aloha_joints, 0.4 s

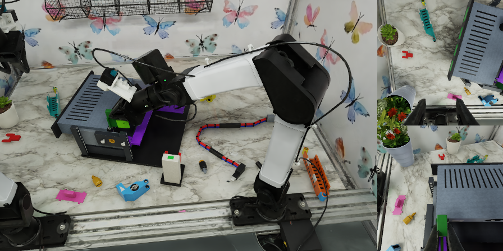R joints 50 92 57 -1 -21 -13, 240 83 178, 21 82 -53, 97 -26 -2, 11. L joints 0 90 108 -92 0 -1, 297 303 301, 27 0 -96, 0 -100 0, 41. Camera -307 -70 685, 69 -6 -72, -10 -100 -1
[-0.003, 1.564, 1.884, -1.612, 0.007, -0.010, 0.43, 0.880, 1.604, 0.992, -0.009, -0.366, -0.232, 0.12]

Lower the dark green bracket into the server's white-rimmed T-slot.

[-0.003, 1.564, 1.884, -1.612, 0.007, -0.010, 0.42, 0.878, 1.615, 0.988, 0.014, -0.373, -0.242, 0.00]
